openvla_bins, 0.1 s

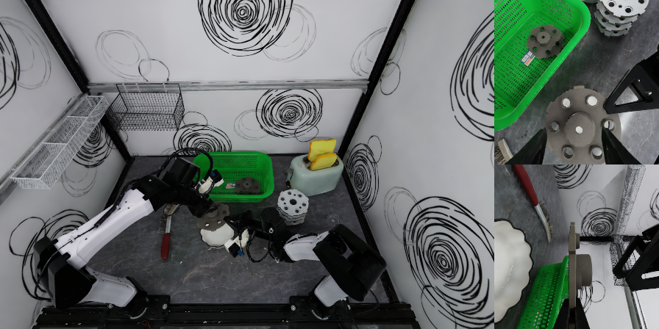R -71 199 805, -91 -16 37, -13 -75 -65, 6. L -130 132 776, 47 30 83, 58 60 -55, 56. Camera 882, -1 -67 -74

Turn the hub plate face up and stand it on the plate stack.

128 127 126 130 127 129 0 126 125 123 126 125 127 159
